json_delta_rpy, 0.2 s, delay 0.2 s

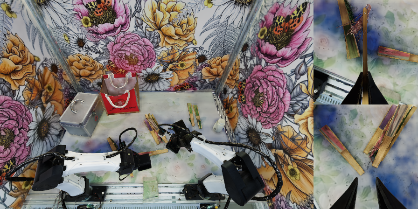R 238 -136 74, 27 39 -88, 86 -52 4, 40. L 128 92 76, 37 16 -92, 37 -93 -2, 10. Camera -134 -59 878, 65 -1 -76, -1 -100 0

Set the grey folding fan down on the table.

{"right": {"position": {"x": 5.6, "y": -1.7, "z": -0.6}, "rotation": {"roll": 0.6, "pitch": -0.7, "yaw": -5.8}, "grip": 0.44}, "left": {"position": {"x": -0.4, "y": -0.6, "z": 0.2}, "rotation": {"roll": -0.1, "pitch": -0.1, "yaw": -0.1}, "grip": 0.05}}
